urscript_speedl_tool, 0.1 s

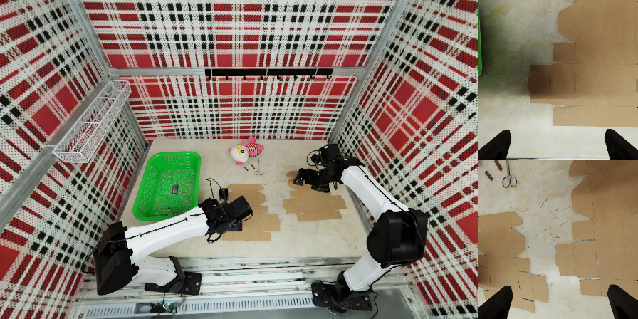R 297 702 475, -31 90 30, 93 35 -7, 87. L -45 730 323, -1 90 44, 100 1 1, 87. Camera 855, 1 75 66, 100 -2 0

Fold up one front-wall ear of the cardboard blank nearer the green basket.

speedl(in_tool([0.021, 0.044, -0.007, -0.04, 0.01, 0.10]), a=5) # right
rq_move(0) # right
speedl(in_tool([0.006, 0.016, -0.008, -0.08, 0.06, 0.04]), a=5) # left
rq_move(0) # left
